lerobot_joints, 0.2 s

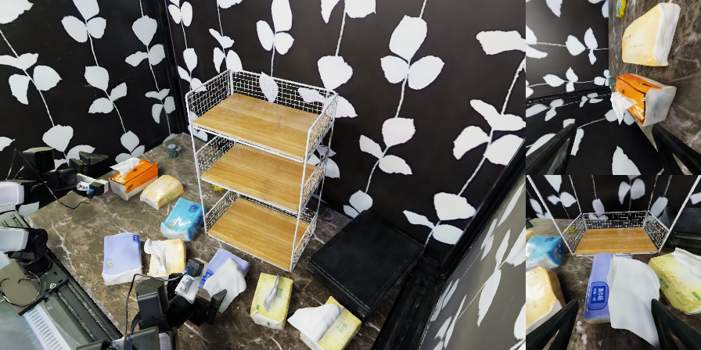R joints 57 75 9 36 39 23, 247 -133 79, 90 19 -39, 18 -98 -5, 95. L joints 32 51 16 10 28 102, 286 396 147, 93 5 -37, -37 -2 -93, 95. Camera 7 -513 800, 59 49 -64, 64 -77 0
{"right_j1.pos": 56.6, "right_j2.pos": 74.7, "right_j3.pos": 9.3, "right_j4.pos": 35.7, "right_j5.pos": 38.9, "right_j6.pos": 22.9, "right_grip.pos": 99, "left_j1.pos": 32.3, "left_j2.pos": 50.9, "left_j3.pos": 15.9, "left_j4.pos": 10.2, "left_j5.pos": 27.9, "left_j6.pos": 102.3, "left_grip.pos": 100}

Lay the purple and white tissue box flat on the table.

{"right_j1.pos": 60.9, "right_j2.pos": 55.8, "right_j3.pos": 18.4, "right_j4.pos": -0.7, "right_j5.pos": 42.9, "right_j6.pos": 27.8, "right_grip.pos": 100, "left_j1.pos": 32.3, "left_j2.pos": 50.9, "left_j3.pos": 15.9, "left_j4.pos": 10.2, "left_j5.pos": 27.9, "left_j6.pos": 102.3, "left_grip.pos": 100}
